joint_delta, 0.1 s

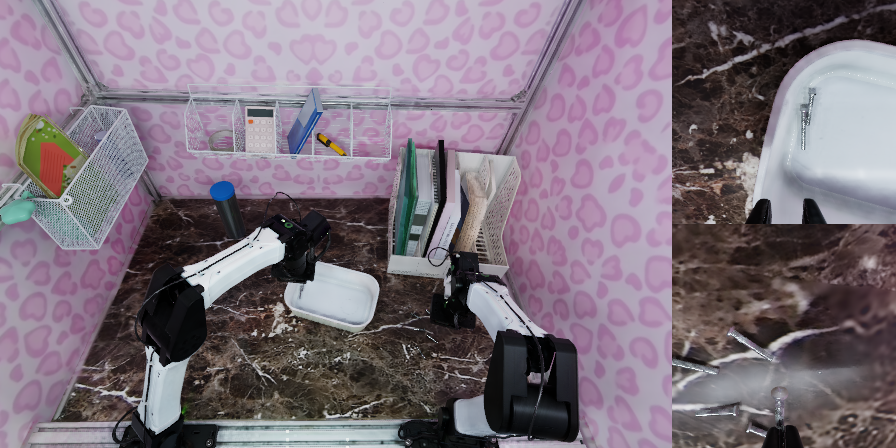R joints -8 82 47 -46 -3 7, 255 -331 50, 15 3 -99, -24 -97 -7, 2. L joints -41 119 104 -67 -11 -36, 352 49 110, 22 7 -97, -6 -99 -8, 19. Camera -107 -46 876, 64 -1 -77, -1 -100 1

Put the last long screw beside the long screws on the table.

R477496478520502485498 L490526511495480491501
